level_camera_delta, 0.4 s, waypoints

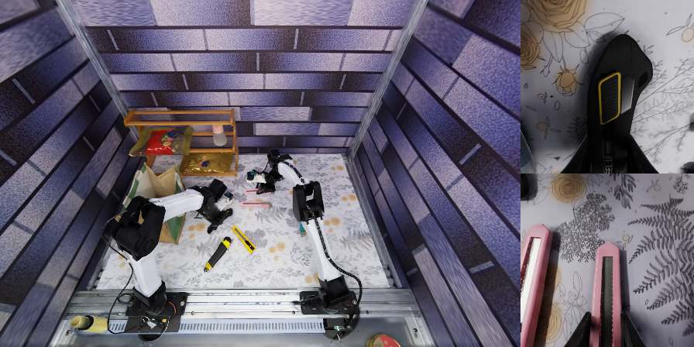R -9 866 619, -58 81 -6, -10 1 100, 28. L -189 866 452, 9 99 12, 81 -1 -58, 31. Camera 880, 0 76 64, 100 0 0

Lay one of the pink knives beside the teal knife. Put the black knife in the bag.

R504489493498500498472 L494475490496500503469
